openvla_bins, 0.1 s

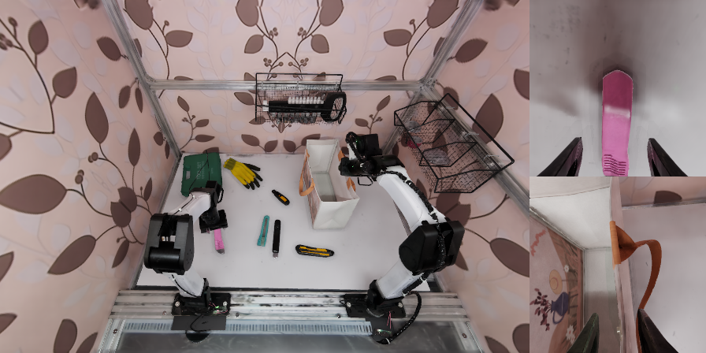R 323 -35 875, -7 -1 100, 100 4 7, 32. L -205 223 919, 1 65 76, 96 -20 17, 59. Camera 891, -1 -62 -78

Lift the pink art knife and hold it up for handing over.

128 128 128 128 128 128 89 128 129 130 128 128 128 161
